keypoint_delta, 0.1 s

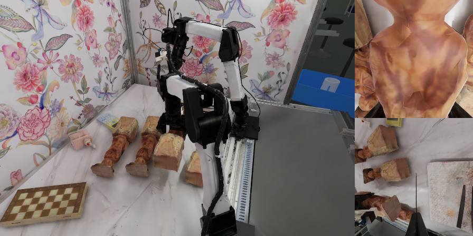R -35 438 962, -29 88 -38, 39 47 79, 2. L -20 552 626, 1 100 1, 98 -1 -21, 77. Camera 675, -1 59 80, 100 1 0

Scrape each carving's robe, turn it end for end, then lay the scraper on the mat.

R500500500502502503498498496 L501542500458501497540500489
